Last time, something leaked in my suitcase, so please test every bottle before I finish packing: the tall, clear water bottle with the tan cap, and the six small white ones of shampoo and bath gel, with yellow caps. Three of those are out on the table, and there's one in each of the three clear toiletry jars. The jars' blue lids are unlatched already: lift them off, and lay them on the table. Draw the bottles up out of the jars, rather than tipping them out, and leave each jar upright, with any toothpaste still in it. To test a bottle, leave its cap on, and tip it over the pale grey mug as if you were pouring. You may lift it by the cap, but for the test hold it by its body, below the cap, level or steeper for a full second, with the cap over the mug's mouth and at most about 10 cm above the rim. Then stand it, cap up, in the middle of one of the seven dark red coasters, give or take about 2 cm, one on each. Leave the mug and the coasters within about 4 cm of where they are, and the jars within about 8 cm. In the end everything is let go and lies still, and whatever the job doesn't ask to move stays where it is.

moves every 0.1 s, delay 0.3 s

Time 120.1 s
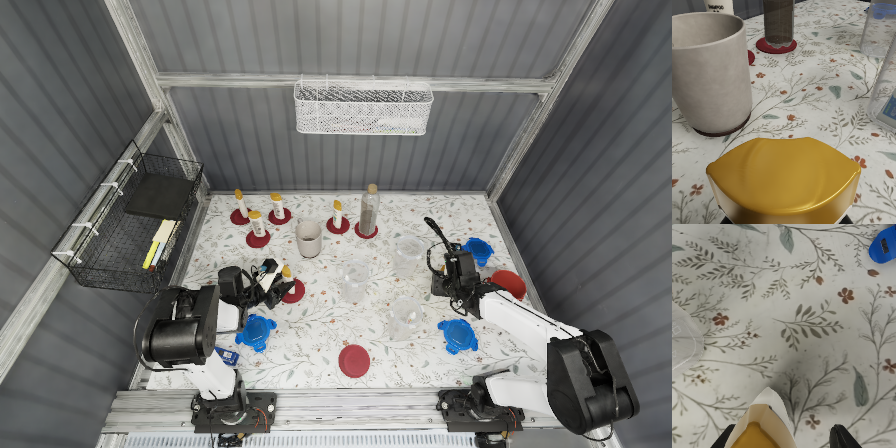C551 R581707362510576565599498487047 L466708363572532561565497424041

R496484511521500500500 L499499496501499500517
R497495505512500499500 L499499497501499500512
R497492504508500500500 L496501489499500500510
R496490505507500501500 L494501482496501500500
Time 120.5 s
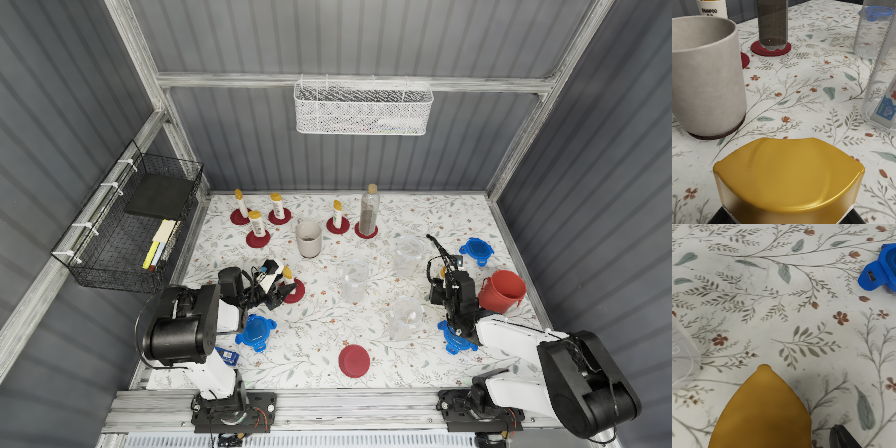C551 R581710362511559580599499487047 L467707362574531560564497423052

R495485508508500502496 L486494476495500500500
R495485508508500502500 L480485473496499500500
R495486507507500502493 L472484473495491502505
R496487506506500502495 L469489472492485503505
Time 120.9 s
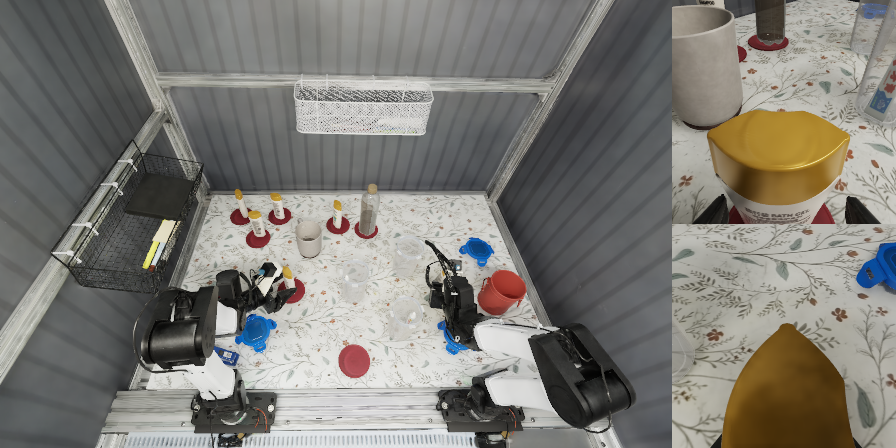C551 R582712362513556582599497487046 L465708360574532559564495423063

R497489505505500502488 L467494476487475506500
R498491504504500501490 L463497482484466507500
R498492503503500501483 L460493494482459507500
R499494502502500501487 L455490503479453505500
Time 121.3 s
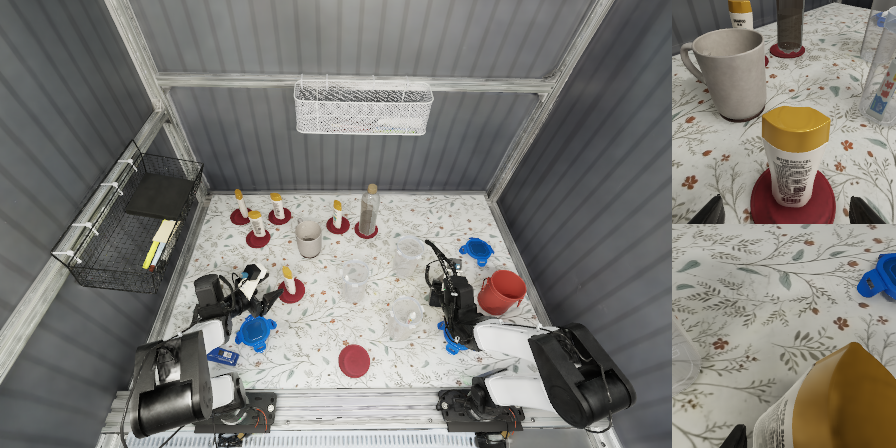C551 R581710362512554583599498487037 L455698354566532568572499431067

R500495502502500501487 L459480519478452503500
R500496501501500501488 L463463531481452503500
R502498496497499498489 L473459537484457502500
R504500492492499495490 L479463537486461502500
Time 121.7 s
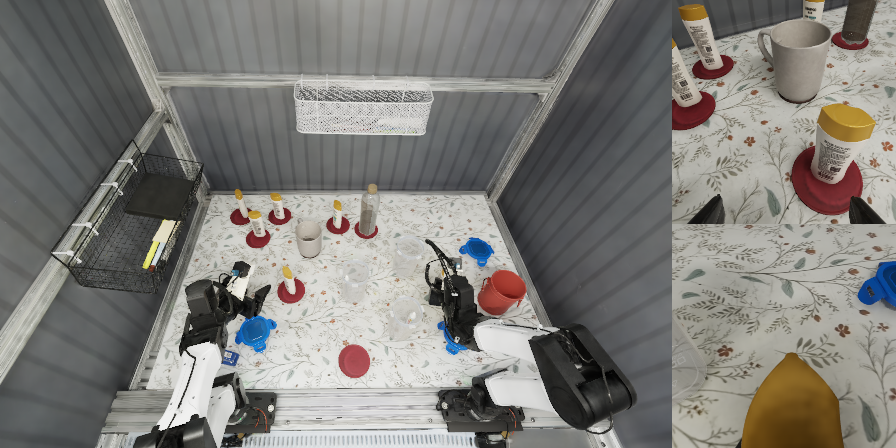C551 R581709363512552585599499487026 L446691353537543582591500458067

R505486490490496489490 L487474528490472502500
R505472491489493483490 L494478520495482502500
R498446499492485474490 L493485508498488502500
R492433504493480466490 L493490503500492502500
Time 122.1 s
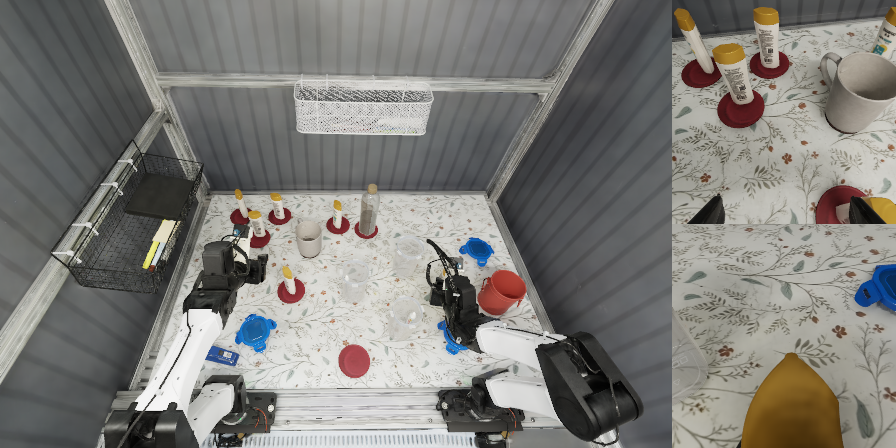C551 R581707362512553584599497488025 L445678367511557582599498488067

R476430511495472459490 L492493500500493501500
R465432516496468454490 L494493500501495501500
R451444523499465450490 L495491501502495501500
R441453529501464449490 L495490502502496502500
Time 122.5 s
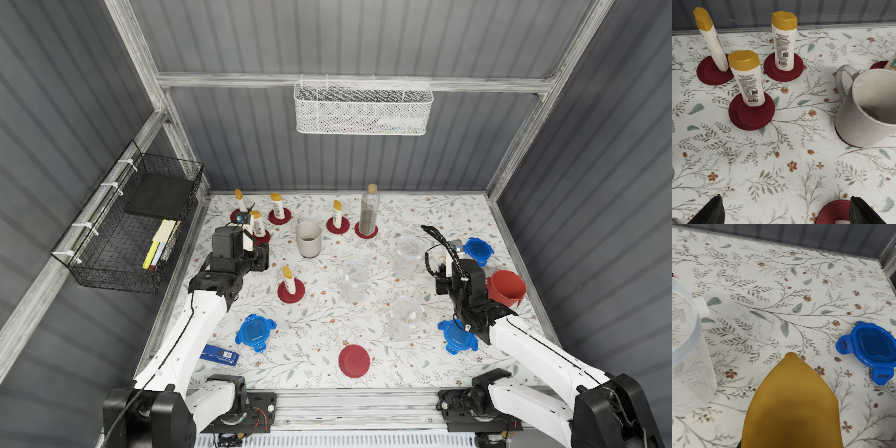C551 R578686364511549586597477500025 L444675370504560580600498497067

R431468533504464449490 L496491502502497501500
R427474535507465451490 L498492502502498501500
R423481538510468454490 L499497500
R421482541514469457490
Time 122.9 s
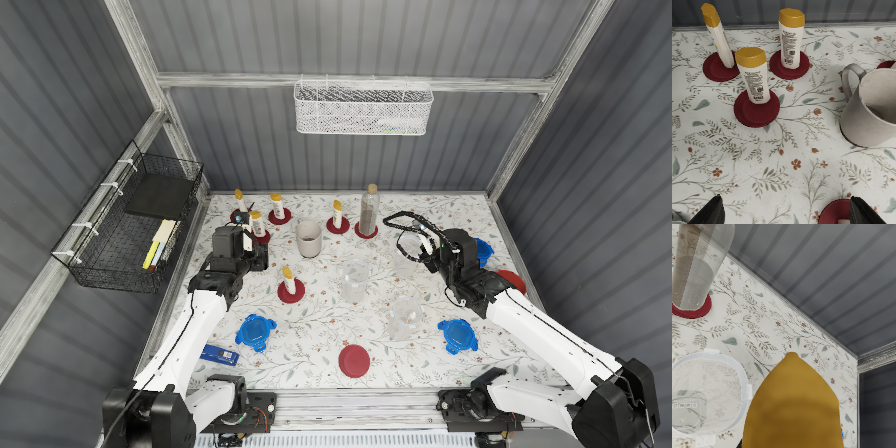C551 R561665373499543590573438530025 L443675370501560580600499499067

R419487542516471460490
R419491541517473461490
R417497541518474462490
R417501540518475463490
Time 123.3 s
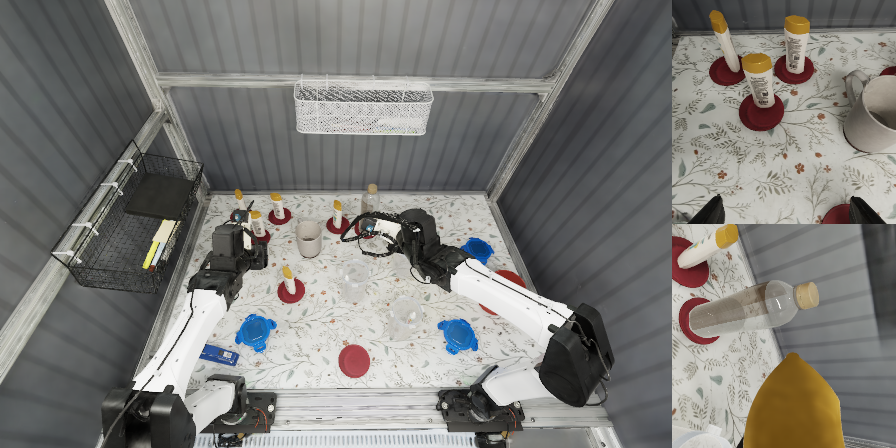C551 R537662384486540590525413543025 L443673370499560580600499501067

R418507540519477465490
R419511539519478466490
R426518535518481471490
R432523531517483474490
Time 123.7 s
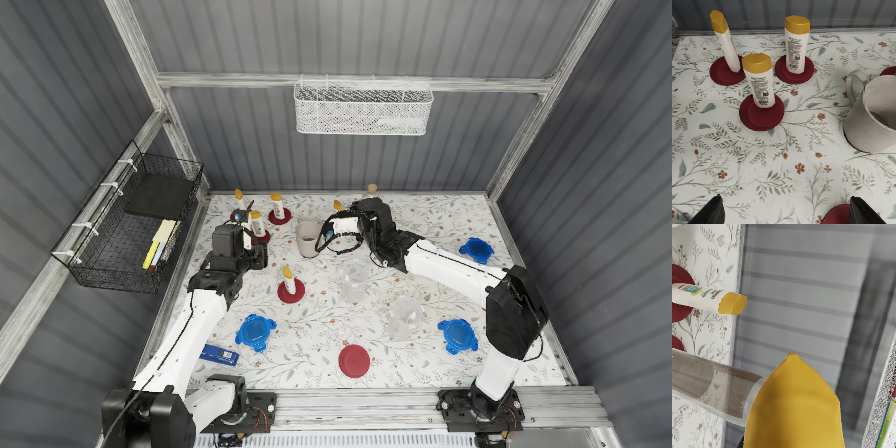C551 R511664397476535591480407530025 L443673370499560580600499501067

R451523522512487482490
R465521516508491489490
R481510509505494495490
R488500506504496499490
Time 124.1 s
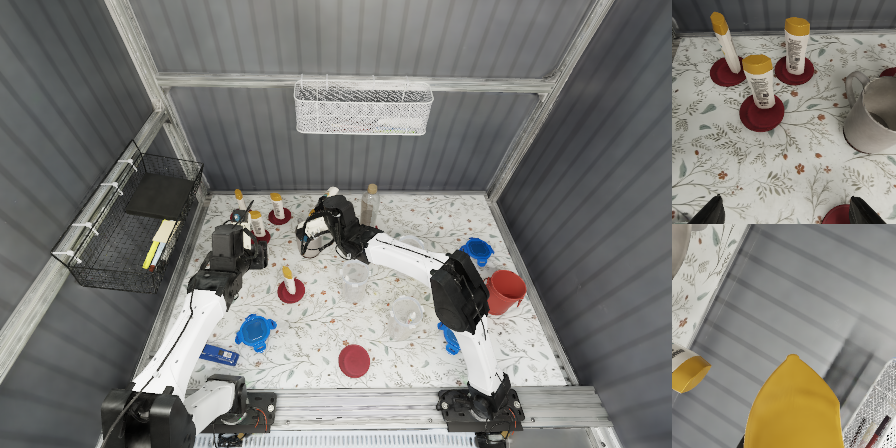C551 R489672408469529590450414510025 L443673370499559581600499501067

R490496503503497501490
R491497503502497501490
R492498503501497501490
R492499502501497501490
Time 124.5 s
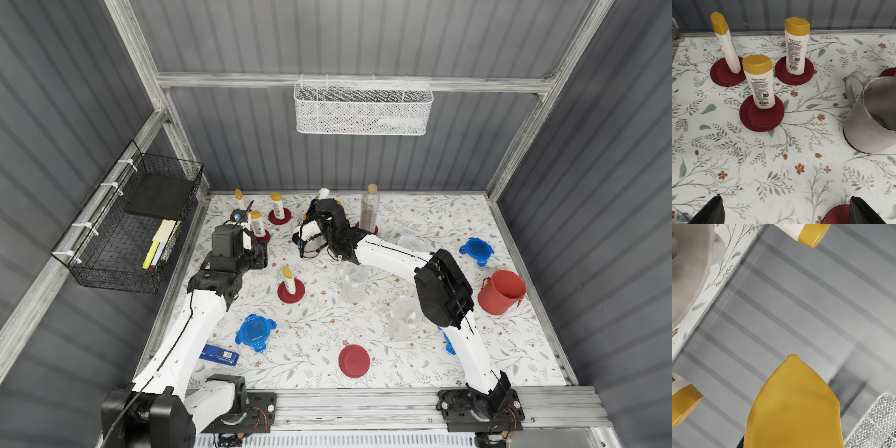C551 R485677411467528590443418505025 L443673370499559581600499501067

R493502502
R495506501
R497507501
R499504500
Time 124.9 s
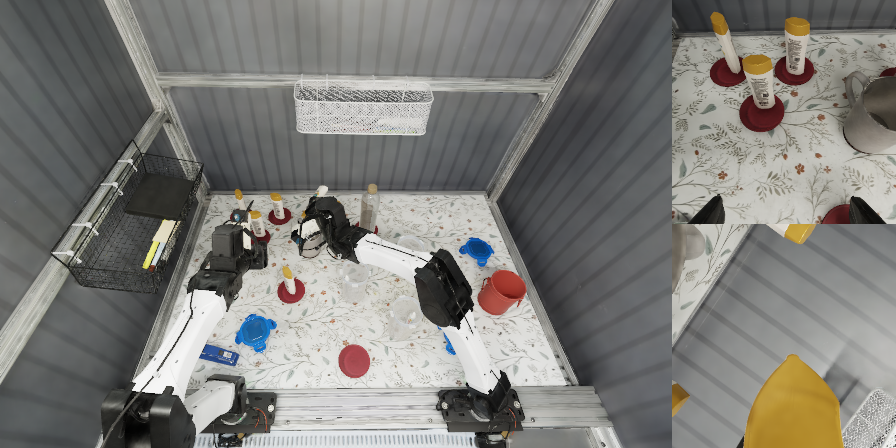C551 R483674411465526590444417502025 L443673370499559581600499501067

hold
R501497500
R501497500
R501497500
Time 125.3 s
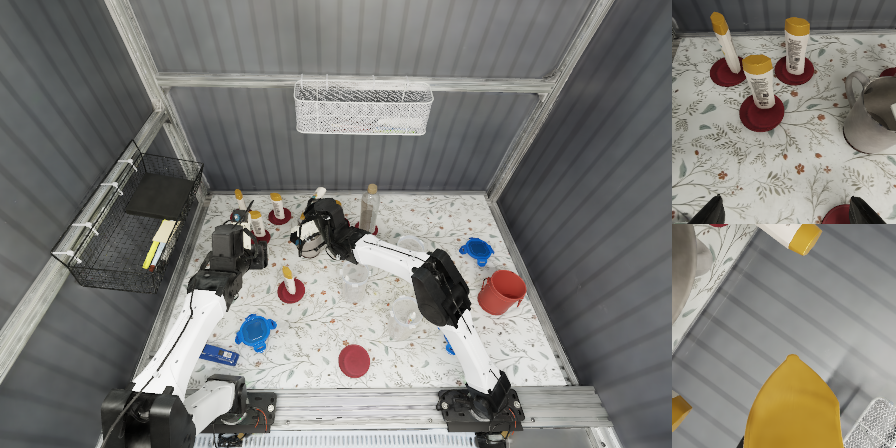C551 R482677411464527589443418502025 L443673370499559581600499501067

R501497500
R501497500
R501498500
R501498500
R501498500
R501498500
R501498500
R501498500
hold
R501498500
R501498500
R500498500
R500498500 L498494513507500500500
L497488526513500499500
R498494491496500509490 L490499543516498499500
R495491483492499517490 L485513556515498500500
R496484461484498528490 L478533565511496501506
R497476440478496536490 L475540569510497501506
